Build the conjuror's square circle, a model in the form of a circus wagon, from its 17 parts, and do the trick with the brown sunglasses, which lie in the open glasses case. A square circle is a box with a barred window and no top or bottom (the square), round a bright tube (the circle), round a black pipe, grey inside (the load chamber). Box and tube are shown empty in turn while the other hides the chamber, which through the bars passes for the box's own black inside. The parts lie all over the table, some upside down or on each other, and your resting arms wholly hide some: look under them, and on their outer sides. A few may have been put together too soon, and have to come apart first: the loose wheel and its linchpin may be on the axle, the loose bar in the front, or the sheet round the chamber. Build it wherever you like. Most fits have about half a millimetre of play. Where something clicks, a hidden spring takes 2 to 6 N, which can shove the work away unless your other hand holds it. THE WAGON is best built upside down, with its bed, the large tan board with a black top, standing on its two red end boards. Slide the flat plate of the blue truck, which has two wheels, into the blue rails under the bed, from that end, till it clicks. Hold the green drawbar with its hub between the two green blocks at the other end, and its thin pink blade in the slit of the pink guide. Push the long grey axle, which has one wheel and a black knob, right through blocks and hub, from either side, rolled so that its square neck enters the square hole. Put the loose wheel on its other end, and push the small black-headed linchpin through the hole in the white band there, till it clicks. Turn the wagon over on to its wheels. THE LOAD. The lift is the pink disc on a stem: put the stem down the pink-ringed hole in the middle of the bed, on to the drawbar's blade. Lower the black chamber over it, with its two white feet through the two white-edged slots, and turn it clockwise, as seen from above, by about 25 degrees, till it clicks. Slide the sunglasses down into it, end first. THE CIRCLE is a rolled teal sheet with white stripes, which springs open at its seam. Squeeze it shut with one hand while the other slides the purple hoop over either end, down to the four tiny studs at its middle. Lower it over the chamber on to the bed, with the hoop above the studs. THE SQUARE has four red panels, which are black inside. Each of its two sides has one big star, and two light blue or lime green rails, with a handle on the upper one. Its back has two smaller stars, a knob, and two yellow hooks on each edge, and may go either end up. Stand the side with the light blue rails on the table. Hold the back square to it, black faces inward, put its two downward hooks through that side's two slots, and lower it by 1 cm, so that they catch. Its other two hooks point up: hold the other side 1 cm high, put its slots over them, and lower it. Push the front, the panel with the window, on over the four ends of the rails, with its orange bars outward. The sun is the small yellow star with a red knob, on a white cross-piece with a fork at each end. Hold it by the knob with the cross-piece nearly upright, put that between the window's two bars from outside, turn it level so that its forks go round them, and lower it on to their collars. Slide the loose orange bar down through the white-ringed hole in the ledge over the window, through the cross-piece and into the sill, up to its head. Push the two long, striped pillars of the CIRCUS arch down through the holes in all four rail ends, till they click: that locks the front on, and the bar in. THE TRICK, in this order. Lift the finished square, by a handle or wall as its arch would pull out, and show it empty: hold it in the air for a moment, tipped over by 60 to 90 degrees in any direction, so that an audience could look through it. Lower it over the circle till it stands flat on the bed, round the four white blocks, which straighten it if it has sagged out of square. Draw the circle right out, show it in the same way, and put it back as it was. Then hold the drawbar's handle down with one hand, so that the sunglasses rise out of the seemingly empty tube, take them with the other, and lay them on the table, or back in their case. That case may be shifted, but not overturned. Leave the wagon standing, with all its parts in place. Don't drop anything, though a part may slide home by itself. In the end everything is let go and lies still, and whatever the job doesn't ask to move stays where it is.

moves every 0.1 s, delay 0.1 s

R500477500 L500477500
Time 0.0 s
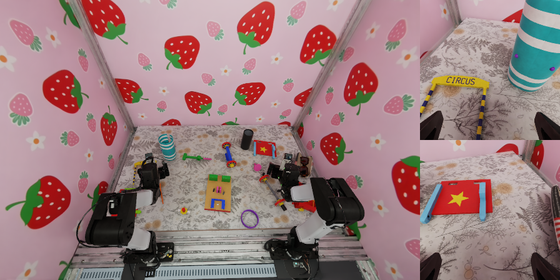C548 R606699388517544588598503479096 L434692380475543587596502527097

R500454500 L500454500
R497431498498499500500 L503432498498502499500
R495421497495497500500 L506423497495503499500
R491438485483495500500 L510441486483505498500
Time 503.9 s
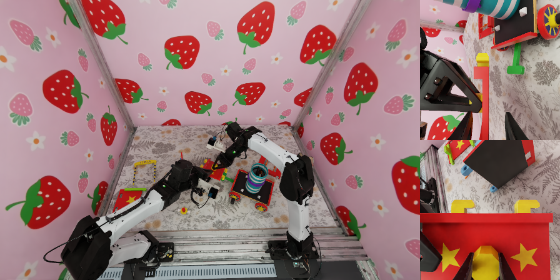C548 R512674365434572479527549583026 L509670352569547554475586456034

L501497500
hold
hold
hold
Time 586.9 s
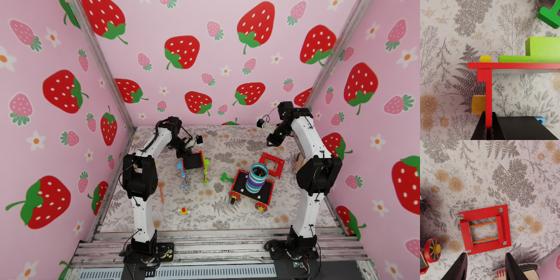C548 R587668401489596525559486580041 L485683389548587510518501402005

R524549502487493494500
R520544501488495496500
R520546501487495496500
R521546501487494495500
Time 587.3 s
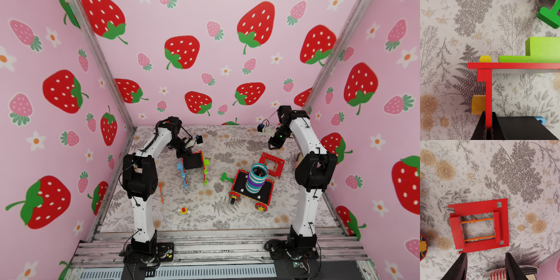C548 R593679403494598517555489583041 L485683389548587510518501402005

R522549502487494495500
R520541501489495496500
R518534501491496497500
R516527500492496497500
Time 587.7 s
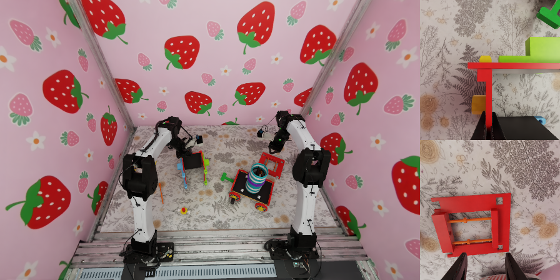C548 R597689404498599510552493585041 L485683389548587510518501402005

R515527500492496497500
R514527499491496498500
R513526497491497499500
R511522496492497499500
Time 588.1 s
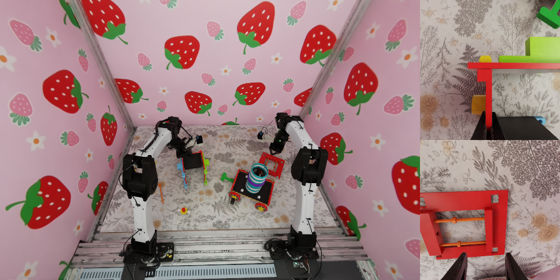C548 R600694406501600508549493587041 L485683389548587510518501402005

R510520494492498499500
R509520494492498499500
R509521495492498500500
R510522495492498500500
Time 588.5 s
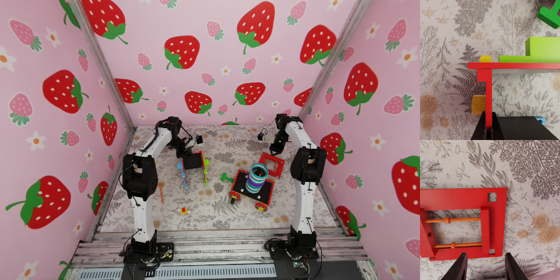C548 R602697407503600506548494588041 L485683389548587510518501402005

R509519494492498500500
R507515494493498500500
R505513493493498501500
R504512492493499501500
